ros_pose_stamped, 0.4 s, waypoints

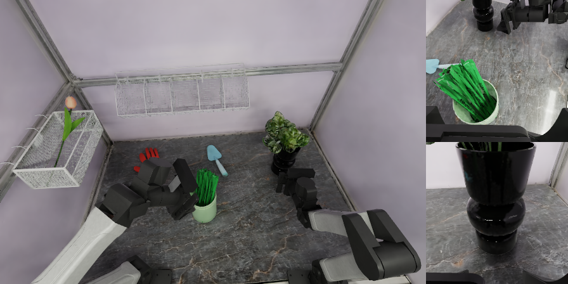R 366 -271 51, 93 -3 -36, -3 -100 1, 73. L 181 132 244, 35 -65 -68, -89 -45 -3, 50. Camera -96 43 858, 66 1 -75, 0 -100 -2
right_pose: {position: {x: 0.3657, y: -0.2715, z: 0.0505}, orientation: {x: 0.824, y: -0.011, z: 0.566, w: 0.011}}
right_gripper: {position: 0.0727}
left_pose: {position: {x: 0.1812, y: 0.1321, z: 0.2437}, orientation: {x: 0.778, y: -0.485, z: 0.346, w: 0.199}}
left_gripper: {position: 0.0502}

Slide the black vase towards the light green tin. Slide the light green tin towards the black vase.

right_gripper: {position: 0.0733}
left_pose: {position: {x: 0.1725, y: 0.1332, z: 0.2295}, orientation: {x: 0.785, y: -0.495, z: 0.312, w: 0.204}}
left_gripper: {position: 0.0501}
